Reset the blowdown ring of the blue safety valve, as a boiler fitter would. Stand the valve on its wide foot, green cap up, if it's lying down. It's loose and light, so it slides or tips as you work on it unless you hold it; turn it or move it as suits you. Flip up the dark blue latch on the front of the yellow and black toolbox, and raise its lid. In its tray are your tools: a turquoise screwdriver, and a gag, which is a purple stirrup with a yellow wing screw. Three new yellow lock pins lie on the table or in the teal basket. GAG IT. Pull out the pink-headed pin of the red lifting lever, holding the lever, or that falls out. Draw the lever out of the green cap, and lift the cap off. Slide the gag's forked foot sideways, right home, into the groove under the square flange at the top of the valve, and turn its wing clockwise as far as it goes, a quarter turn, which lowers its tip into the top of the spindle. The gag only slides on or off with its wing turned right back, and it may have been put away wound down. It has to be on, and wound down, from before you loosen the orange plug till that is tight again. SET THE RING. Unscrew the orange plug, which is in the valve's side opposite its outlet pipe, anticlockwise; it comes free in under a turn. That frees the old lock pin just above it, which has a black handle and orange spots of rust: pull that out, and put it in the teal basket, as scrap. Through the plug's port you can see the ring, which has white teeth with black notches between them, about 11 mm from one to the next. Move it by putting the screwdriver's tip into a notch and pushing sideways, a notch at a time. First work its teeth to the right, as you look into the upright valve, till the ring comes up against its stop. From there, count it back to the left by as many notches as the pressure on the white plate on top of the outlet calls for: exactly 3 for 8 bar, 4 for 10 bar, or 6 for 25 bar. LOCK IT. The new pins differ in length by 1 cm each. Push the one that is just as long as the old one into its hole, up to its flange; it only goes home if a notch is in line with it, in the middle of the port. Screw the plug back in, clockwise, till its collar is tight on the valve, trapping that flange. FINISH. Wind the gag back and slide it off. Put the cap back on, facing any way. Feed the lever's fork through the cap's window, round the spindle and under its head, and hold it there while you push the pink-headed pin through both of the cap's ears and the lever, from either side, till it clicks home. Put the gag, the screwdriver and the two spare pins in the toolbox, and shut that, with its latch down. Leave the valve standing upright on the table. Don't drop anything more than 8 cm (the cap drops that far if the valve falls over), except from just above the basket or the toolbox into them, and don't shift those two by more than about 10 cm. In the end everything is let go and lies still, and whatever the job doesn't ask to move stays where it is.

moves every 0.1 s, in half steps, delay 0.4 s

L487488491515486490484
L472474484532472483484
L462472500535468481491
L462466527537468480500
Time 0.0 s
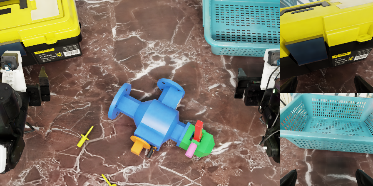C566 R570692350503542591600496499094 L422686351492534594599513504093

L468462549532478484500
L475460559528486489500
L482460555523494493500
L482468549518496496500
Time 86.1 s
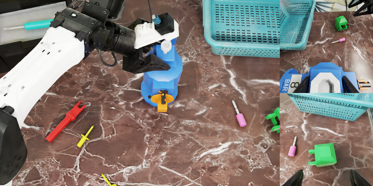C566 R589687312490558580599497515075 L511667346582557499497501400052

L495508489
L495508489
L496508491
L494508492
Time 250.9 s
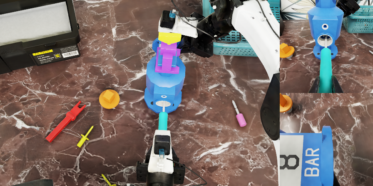C566 R519691365444583504510502599009 L507690306509531595600498491019

L496498500
L496498502
hold
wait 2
L496498500
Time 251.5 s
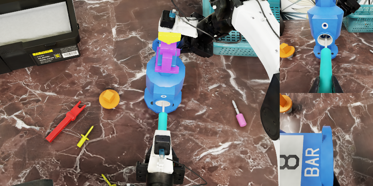C566 R519691365444583504511502599009 L506691306509532594600499491019

L496498500
L491498500
L487498502
L486498503
L487494504500498500490
L486494507
L484496508
L484496508
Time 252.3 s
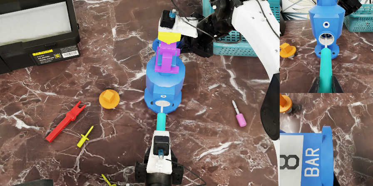C566 R519691365444583504511502599009 L505691306508531595600500491020

L486496509
L486496509
L486498509
L486498509
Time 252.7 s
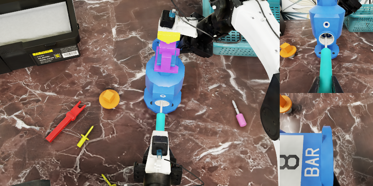C566 R519691365444583504512503599009 L505691306509532594600499491020

L488496508
L492496506
L495498504
L497498504
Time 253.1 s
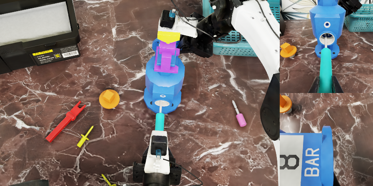C566 R519691365444583504512502599009 L504691306509532594600500491020

hold
hold
L497498488500500500490
L495498476501504502490
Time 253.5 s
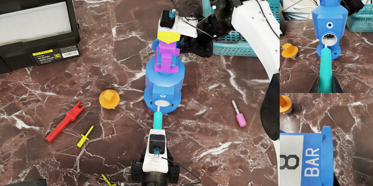C566 R519691365444583504512502599009 L504691307508532594600500491020

L493498468501508502490
L494500461501510502490
L513504467501510502490
L534508474501508502490
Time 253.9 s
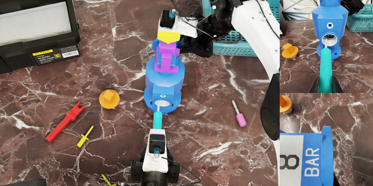C566 R519691365444583504511502599009 L503691307508532594600500491020

L535506481500506500490
L531508485
L528512489496506502490
L528516493496504502490
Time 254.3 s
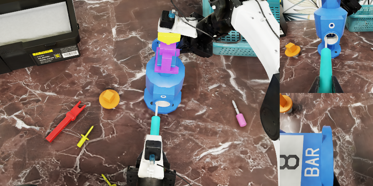C566 R519691365444583504510502599009 L502689303510531594599500489020

L528516498
L529516499496504500490
L523516498
L526514494496504500490
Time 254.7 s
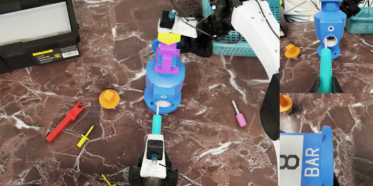C566 R519691365444583504510501600009 L503688304509530595600500490020

L526516490496506502490
L526516490496506502490
L523518489496506502490
L523518489496506502490
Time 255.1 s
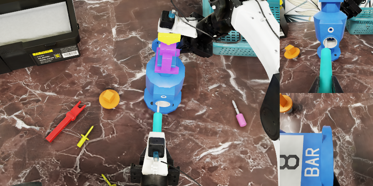C566 R519691365444583504510501599009 L503688305508530595600500492020

L521514488496506500490
L514510491496506500490
L514504491496506497490
L514504491496506497490
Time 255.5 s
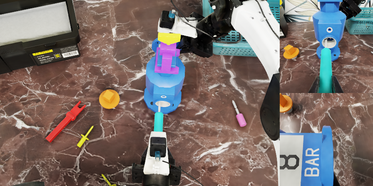C566 R519691365444583504510501599009 L504689305508530595600500492020

L514504491496506497490
L512504492496506497490
L513504494497506499490
L511504495
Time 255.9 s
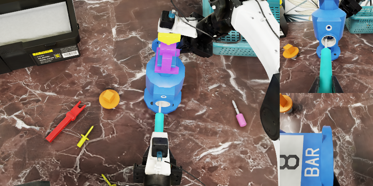C566 R519691365444583504510501599009 L504690305507530595600501492020

L508502498
L504500500
L498496505
L491496509
L492496506
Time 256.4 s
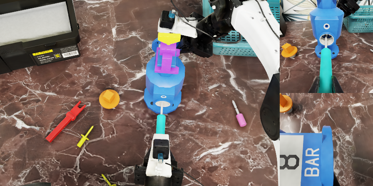C566 R519691365444583504510502599009 L506690304509531595599500490020

L492496506
L493496503
L493496503
L495498503
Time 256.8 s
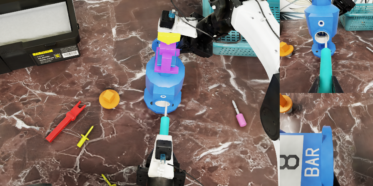C566 R519691365444583504510502599009 L507691304512532594599500488020

L495498503
L495498503
L490498503
L487498504
L487498506
L486500507501496502490
L487498506
L489498505
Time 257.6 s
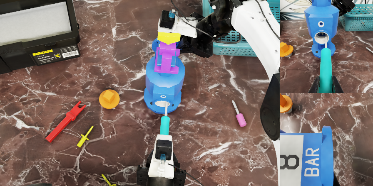C566 R519691365444583504510502599009 L507690304512532594599499488020

L490498503
L490498503
L492498502
L492498502
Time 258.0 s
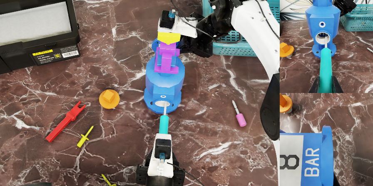C566 R519691365444583504510502599009 L507691305511531594599500489020

L494500501
L496500500
hold
hold
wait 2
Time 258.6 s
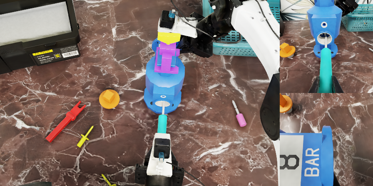C566 R519691365444583504510502599009 L506691305510531594599501489020

hold
L502498499
L505498497
L504498500
L507498501
L506498504501500497490
L507498505
L508498507501498497490
L509498509
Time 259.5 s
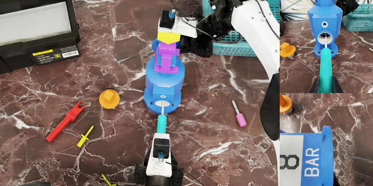C566 R519691365444583504511502599009 L506691305510531594599500490020

L509498509
L509498509
L509498509
L509498509
L508500507
L504504505
L503506501
L502508499
L501506497
hold
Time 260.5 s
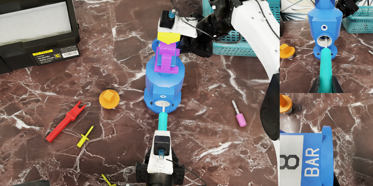C566 R519691365444583504511502599009 L506690306510531595600498491020

hold
hold
hold
L497500499
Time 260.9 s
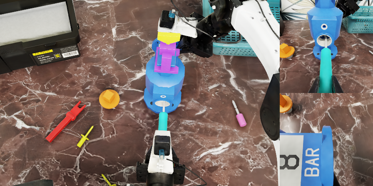C566 R519691365444583504511502599009 L507690306509531595600498491020

L491500500
L488500499499498503490
L487500500
L482500500
L480500501
L477502502
L474500501
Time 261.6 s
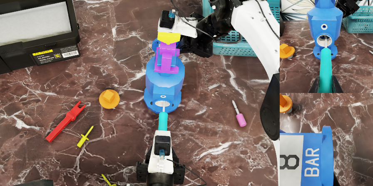C566 R519691365444583504511502599009 L507690306509531595600499491020

L473500504
L474496506499496503490
L476494505
L477494507
L477494507
L477494507
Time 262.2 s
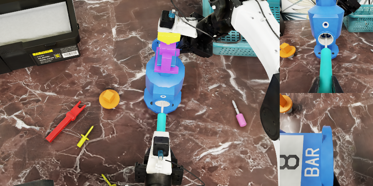C566 R519691365444583504511502599009 L506691306509531595600500491020

L477494507
L477494507
L480494505
L488494503
L492496502
L494498501
L496498500
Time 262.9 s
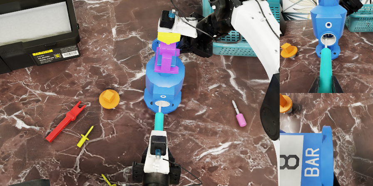C566 R519691365444583504511502599009 L504691306508531595600500491020

L496500502
hold
hold
hold
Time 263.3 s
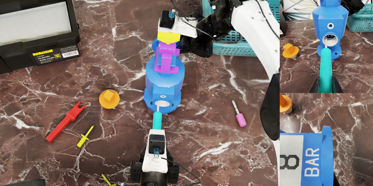C566 R519691365444583504511502599009 L503690307508532594600500491020

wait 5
L496500497
L496500495
L493500490501502502490
L490500485
L490500480502504504490
L492502479500506504490
L494504478498506505490
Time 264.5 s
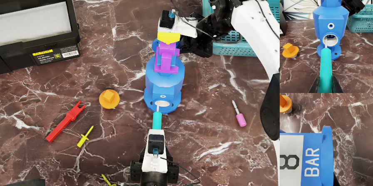C566 R519691365444583504511502599009 L503690307508532594600499492019

L497506479498508505490
L502506481498508505490
L506506481500508504490
L515506486499506503490
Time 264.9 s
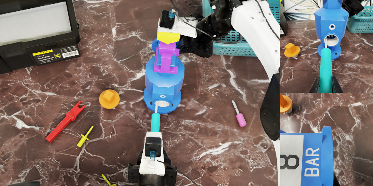C566 R518691365444583504511502599009 L502690305509531595600499491019

L521506488499506503490
L523506493
L527506496499504503490
L529506499
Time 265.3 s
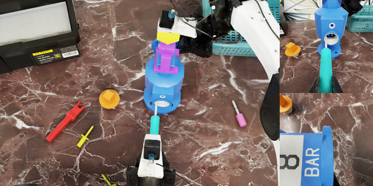C566 R518691365444583504511502599009 L501690304510531595599499490019

L528506502500502500490
L527506500
L526506499
L525506497497506499490
L524506495496506497490
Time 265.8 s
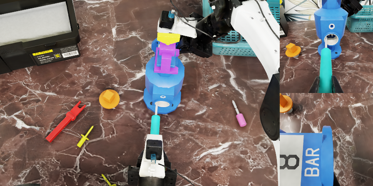C566 R518691365444583504510502599009 L502689304509530595600501491019

L524506495496506497490
L524506495496506497490
L522508494496506497490
L521506492495508498490
L518506491495508498490
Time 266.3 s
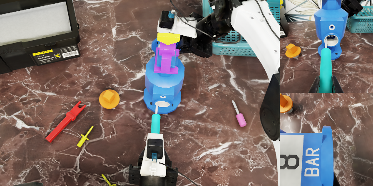C566 R518691365444583504510502600009 L502689305508530595600501492019

L518502491496506497490
L514504493496506497490
L509504496
L507504497
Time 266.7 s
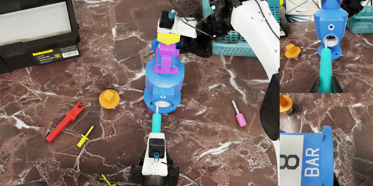C566 R518691365444583504510502600009 L503690305507529595600501492020

L507504497
L507504497
L507504497
L505504497
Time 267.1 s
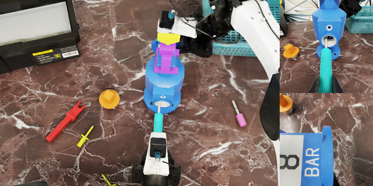C566 R518691365444583504510501600009 L504690305508530595600500492020

L505504497
L503504496
L501504497
L499504498
L499504498
hold
L499502498
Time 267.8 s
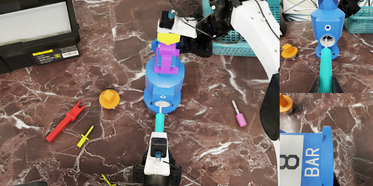C566 R518691365444583504510501600009 L505690305509530595600499491020

hold
L492502497
L487502495
L485500492499500503490
L482492491
L481490489501500502490
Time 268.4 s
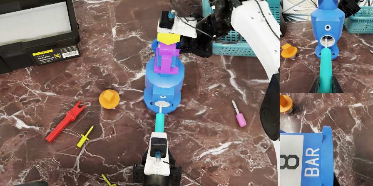C566 R518691365444583504510501600009 L505690305509530595600499491020

L479490484501502502490
L480490487
L485490492
L490490498
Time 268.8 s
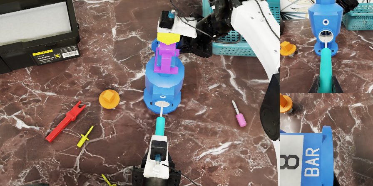C566 R518691365444583504510502599009 L505692303512532594599500488020

L495490503504496503490
L497490508504494503490
L499490512504492503490
L499490516504492503490
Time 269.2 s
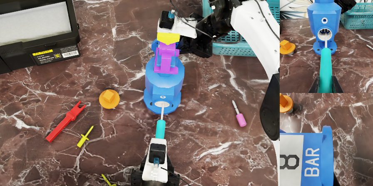C566 R518691365444583504510502599009 L505691302514532594599499486020

L498492519503490501490
L494494519503490501490
L492494515504492503490
L493494512502494504490
L491494513501494502490
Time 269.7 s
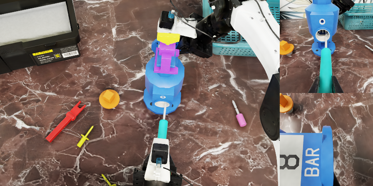C566 R518691365444583504510502599009 L506691302514532594599499486020

L491494513501494502490
L491494513503494501490
L492494511503494501490
L493494508504494503490
L494494505504494503490
L494494505
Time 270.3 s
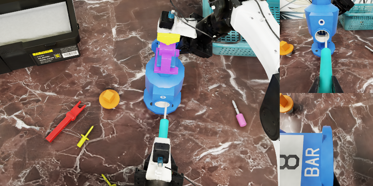C566 R518691365444583504510502599009 L506691302513532594599499486020

L493496503
L493496503
L495496503
L496496502
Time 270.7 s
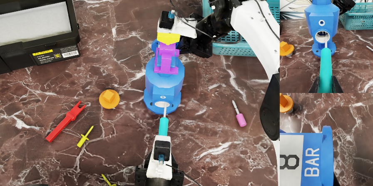C566 R518691365444583504510502599009 L506691303512533594599500487020

L498496501
hold
hold
hold
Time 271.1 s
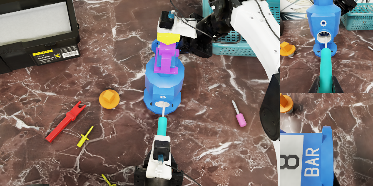C566 R518691365444583504510502599009 L506691303511532594599501488020

hold
L503500501
L505500502
L507500505
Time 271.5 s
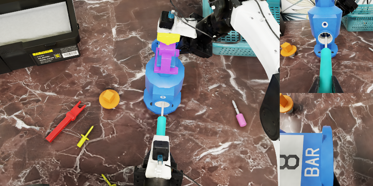C566 R518691365444583504510502599009 L505690304510531595599500489020

L507500505499500498490
L506500508
L506500508
L505500506499500498490
L507500505
L507500505
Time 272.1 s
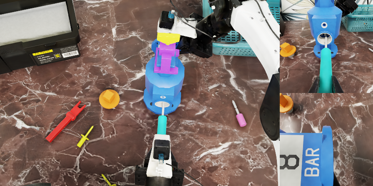C566 R518691365444583504510502599009 L506690304510531595599500490020

L506502504
L505502502
L504502500
L504500500
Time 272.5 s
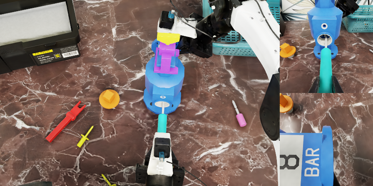C566 R518691365444583504510502599009 L506690305509531595600500491020

L503500501
L504500500
hold
hold
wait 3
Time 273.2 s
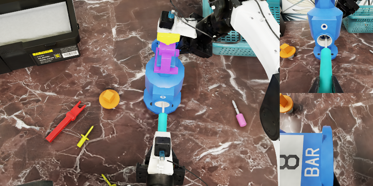C566 R518691365444583504510502599009 L506690306509531595600500491020

L496502500
L489500501500498500490
L487500502
L483502502
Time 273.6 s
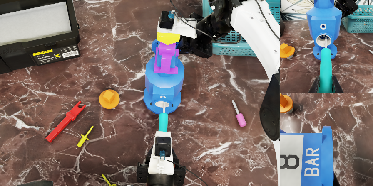C566 R518691365444583504510502599009 L507690306509531595600499490020

L481502502
L480500501
L481496502500496500490
L479494503
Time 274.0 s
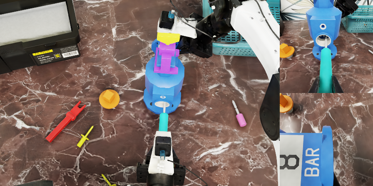C566 R518691365444583504510502599009 L507690306509531595600499490020

L476494505
L474492506
L474494506
L474494506502494504490
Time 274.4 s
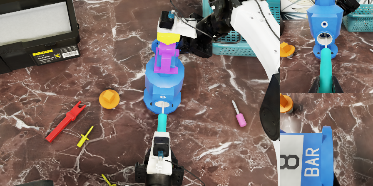C566 R518691365444583504510502599009 L506691306510531594600499490020

L474494506502494504490
L474494506502494504490
L474494506503494505490
L476494505503494505490
